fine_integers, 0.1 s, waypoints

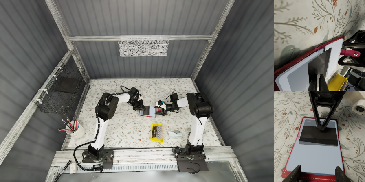R 341 -127 20, 9 88 -47, 100 -8 4, 53. L 355 -24 25, -13 -71 -69, -4 -69 72, 6. Camera -148 42 876, 64 -1 -77, -2 -100 -1
34134,-12743,1977,-16286,-15371,-10086,5266,35451,-2404,2501,23368,-1137,-1357,614

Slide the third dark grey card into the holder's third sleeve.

33523,-12927,980,-16784,-15191,-9296,5238,37080,-747,3431,21676,-1362,-1056,0
